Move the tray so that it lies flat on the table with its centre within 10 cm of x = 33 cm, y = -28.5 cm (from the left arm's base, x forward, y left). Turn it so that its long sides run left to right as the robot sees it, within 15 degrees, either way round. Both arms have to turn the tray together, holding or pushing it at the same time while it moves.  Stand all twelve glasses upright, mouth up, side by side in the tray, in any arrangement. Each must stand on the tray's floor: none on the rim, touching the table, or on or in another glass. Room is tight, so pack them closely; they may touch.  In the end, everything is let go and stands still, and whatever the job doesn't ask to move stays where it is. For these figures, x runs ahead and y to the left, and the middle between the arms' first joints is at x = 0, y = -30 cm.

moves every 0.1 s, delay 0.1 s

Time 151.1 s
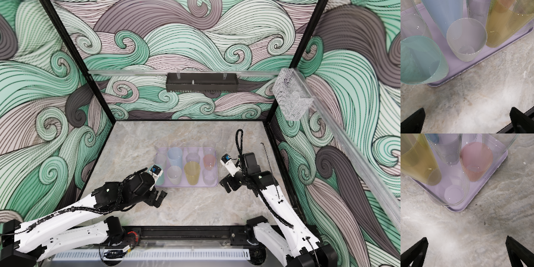C549 R533683337465582545578499562096 L449683324531581549586498449096

L494503498
L495502499
L497501500
L498500500
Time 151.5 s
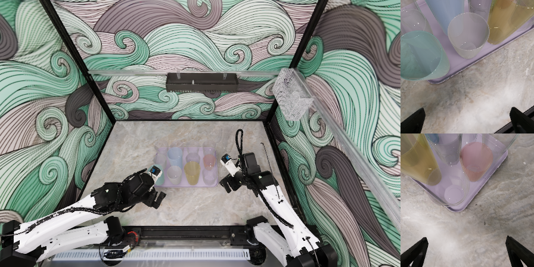C549 R533683337465582545578499562096 L448684323530582548586499449096

hold
hold
hold
hold
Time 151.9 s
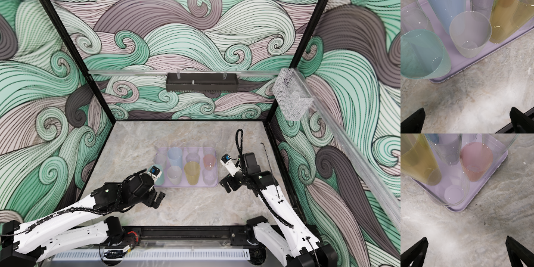C549 R533683337465582545578499562096 L448684323529582549586500449096

hold
hold
hold
hold
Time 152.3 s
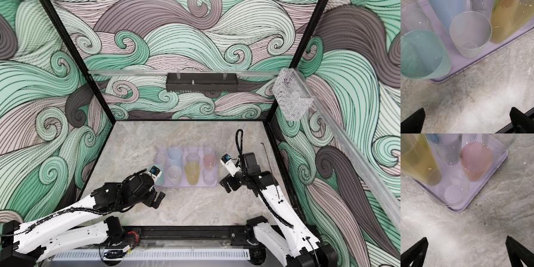C549 R533683337465582545578499562096 L448684323529582549586500450096

hold
hold
hold
hold
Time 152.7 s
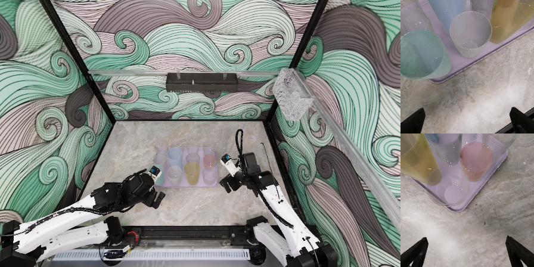C549 R533683337465582545578499562096 L448684323529582549586500450096

hold
hold
hold
hold
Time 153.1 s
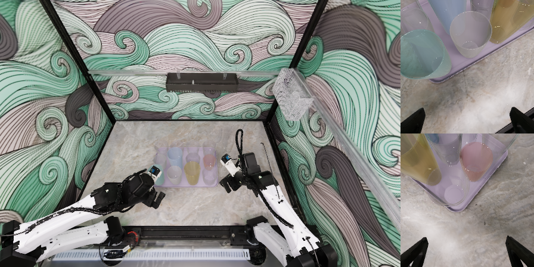C549 R533683337465582545578499562096 L448684323529582549586500450096

done
